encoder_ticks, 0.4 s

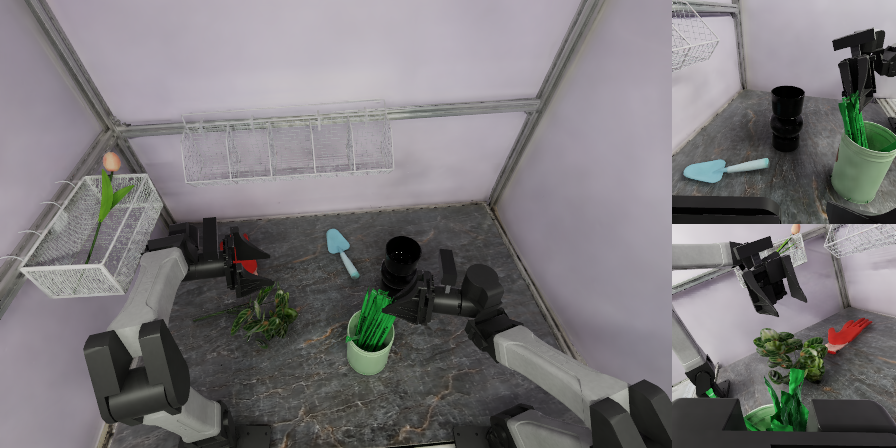R joints 20 70 31 32 -59 15, 232 -60 190, 19 98 -6, 91 -20 -36, 11. L joints 14 90 73 -64 80 81, 317 217 222, 26 -95 -18, -96 -27 2, 74. Camera -96 43 858, 66 1 -75, 0 -100 -2
2272,2843,2395,2411,1372,2217,11,2204,3074,2876,1318,2958,2966,74

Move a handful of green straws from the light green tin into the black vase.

2272,2846,2391,2423,1369,2225,9,2204,3074,2876,1318,2958,2966,74
